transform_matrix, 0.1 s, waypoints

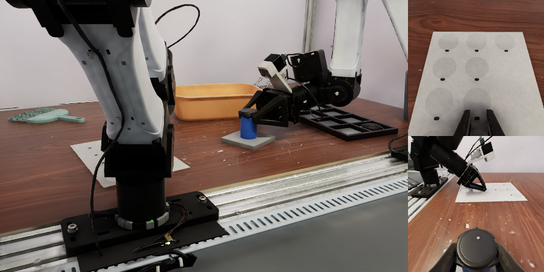R 220 1 56, -8 98 -16, 100 7 -2, 40. L 223 265 18, 75 6 -66, 10 -99 2, 17. Camera -429 419 266, 86 -41 -32, -43 -90 0
right matrix: 0.006 0.997 -0.076 0.220 0.166 0.074 0.983 0.001 0.986 -0.019 -0.165 0.056; gripper: 0.040
left matrix: 0.653 0.104 0.750 0.223 0.084 -0.994 0.064 0.265 0.752 0.021 -0.658 0.018; gripper: 0.017

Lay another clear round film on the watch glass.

right matrix: 0.009 0.997 -0.078 0.219 0.165 0.075 0.983 0.001 0.986 -0.022 -0.164 0.056; gripper: 0.033
left matrix: 0.661 0.112 0.742 0.220 0.078 -0.994 0.081 0.269 0.746 0.005 -0.666 0.016
